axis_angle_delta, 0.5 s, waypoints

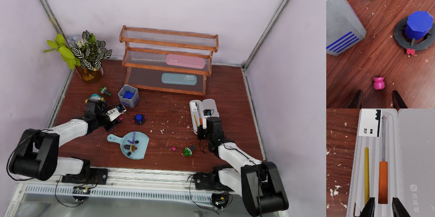R 268 -255 28, 68 7 -73, 12 -99 1, 21. L 288 199 38, 50 -41 -76, -78 -59 -19, 34. Camera -135 -40 883, 51 0 -86, 4 -100 2

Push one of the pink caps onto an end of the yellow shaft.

right position: -1.0 2.0 3.3; rotation: -0.04 0.62 0.78 5.2; gripper: 1.7
left position: 1.4 -0.9 -2.4; rotation: -0.09 -0.37 0.93 6.2; gripper: 3.5
